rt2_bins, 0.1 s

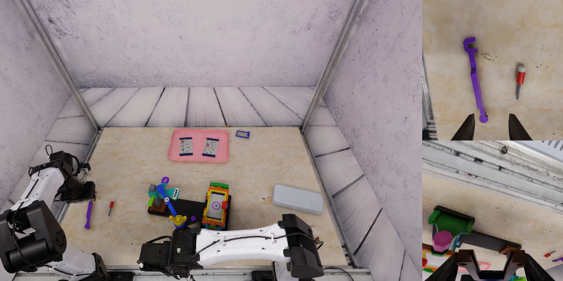R 50 9 148, 27 6 -96, -29 96 -2, 68. L 268 411 100, 14 0 -99, 9 -100 1, 35. Camera -133 -67 892, 66 0 -75, 0 -100 0

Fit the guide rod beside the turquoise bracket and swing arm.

0 128 128 128 128 128 128 69 126 132 122 127 128 134 159
